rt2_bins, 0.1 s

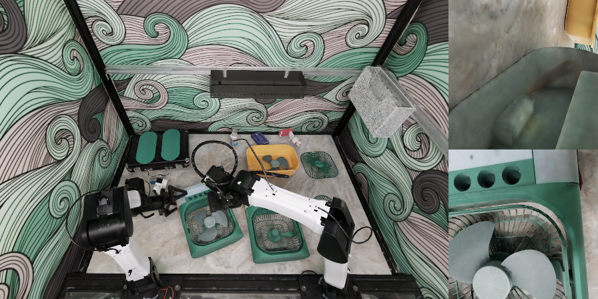R 248 74 149, 30 23 -93, 28 -95 -15, 61. L 309 237 53, 35 -85 -40, 15 -36 92, 85. Camera -120 62 884, 65 0 -76, 0 -100 1

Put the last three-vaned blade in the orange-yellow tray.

0 126 133 127 126 129 132 86 128 128 128 128 128 128 37
